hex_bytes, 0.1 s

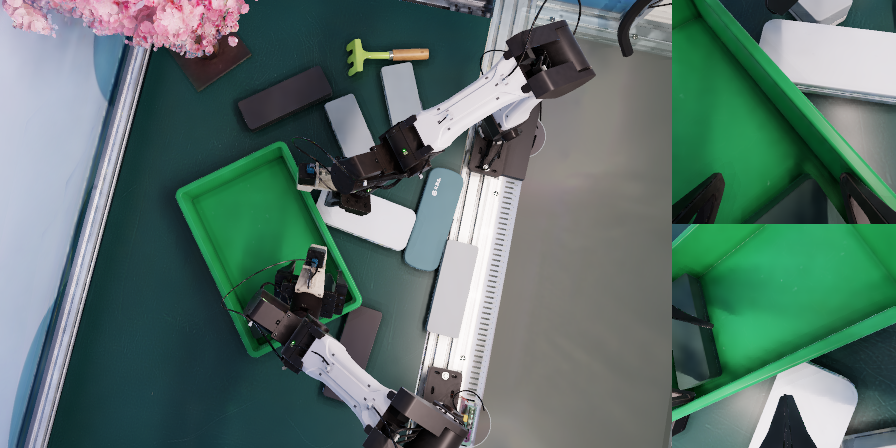R -13 1101 162, -54 80 -26, -1 31 95, 0. L -42 1133 28, 15 75 64, 98 -1 -21, 90. Camera 1191, 0 99 11, 100 0 0

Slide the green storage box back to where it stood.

7AD7FB7DD8037F67FBFFF7FD85880F7FB7F67FE0F6
